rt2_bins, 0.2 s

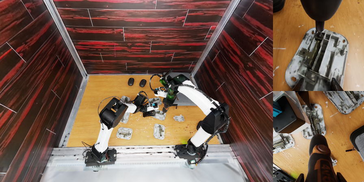R 275 -169 181, 2 -2 -100, 80 -60 3, 43. L 284 -92 17, -9 -81 -58, -99 10 1, 32. Camera -109 90 862, 60 -5 -80, -7 -100 1

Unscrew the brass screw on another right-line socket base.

0 128 128 128 130 128 186 255 128 128 128 129 129 128 165
